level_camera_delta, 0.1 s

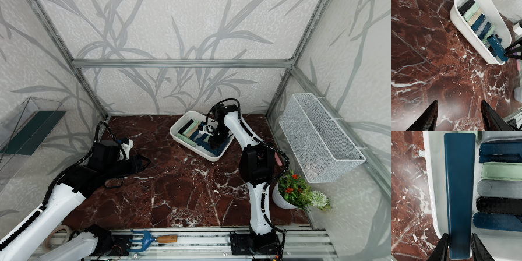R 95 685 460, -23 97 -5, 56 18 81, 26. L -220 600 314, 46 71 54, 83 -55 2, 53. Camera 795, 0 77 64, 100 0 0

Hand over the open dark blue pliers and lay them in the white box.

R502500500499500500494 L500500500500500500499
